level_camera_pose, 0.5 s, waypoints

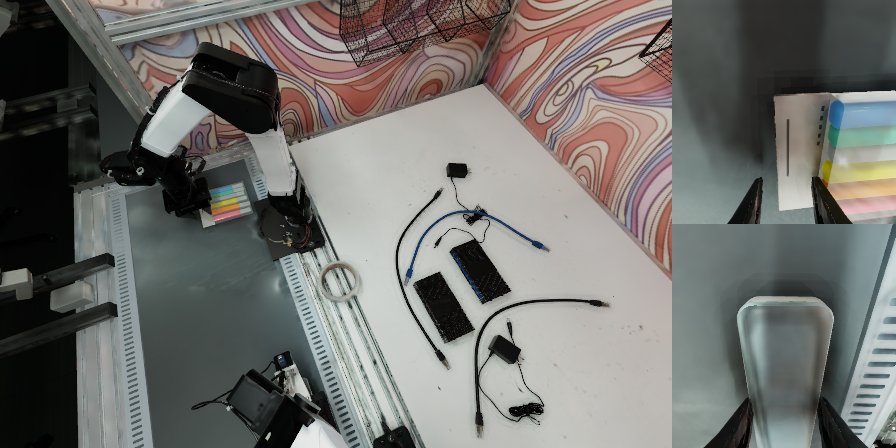R -58 684 -50, -1 100 -2, 93 2 38, 48. L -349 688 401, 1 100 0, 93 -1 38, 35. Camera 710, 0 88 47, 100 0 0
R485671238499600498593502538048 L413672350501600500593499538035

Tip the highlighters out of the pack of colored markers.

R491669238526596506590473536043 L416667351521597507590477537036
